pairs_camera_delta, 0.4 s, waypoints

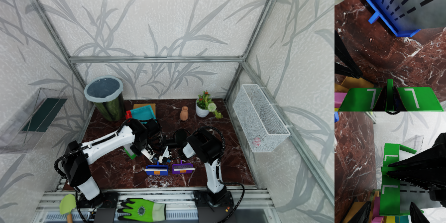R -94 195 821, -100 5 -5, 0 -63 -77, 53. L -139 221 790, -8 58 81, -66 58 -48, 8. Camera 893, 0 -64 -77

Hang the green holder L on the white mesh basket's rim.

R: position x=-11 y=-2 z=+4 rotation rx=+0.0 ry=+1.3 rz=+1.0 grip=+1 | L: position x=+0 y=+0 z=+0 grip=-8
